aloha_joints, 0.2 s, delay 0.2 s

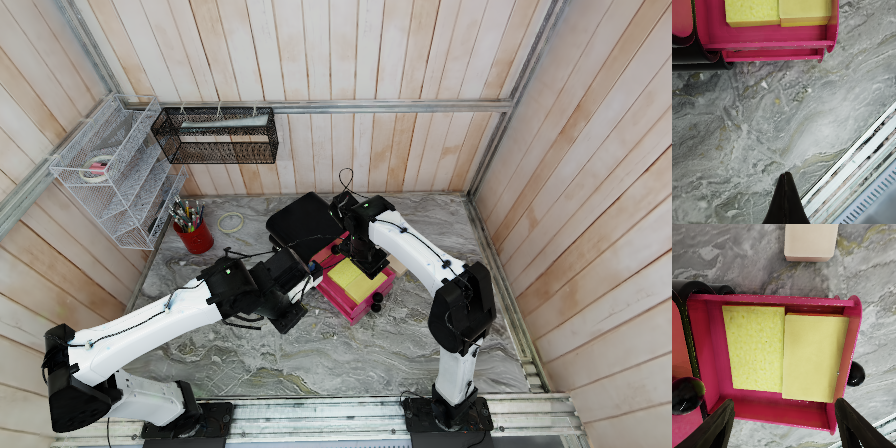R joints 34 106 100 -76 7 79, 325 -118 172, 16 -3 -99, -72 -69 -9, 78. L joints -57 81 78 -66 -3 -8, 180 47 208, 24 -27 -93, -74 -67 0, 0. Camera -123 -49 880, 64 0 -77, -2 -100 -1
[-0.998, 1.414, 1.356, -1.148, -0.058, -0.145, 0.00, 0.587, 1.855, 1.740, -1.333, 0.129, 1.379, 0.83]

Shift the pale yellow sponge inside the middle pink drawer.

[-0.998, 1.414, 1.356, -1.148, -0.058, -0.145, 0.00, 0.586, 1.876, 1.758, -1.383, 0.141, 1.412, 0.84]
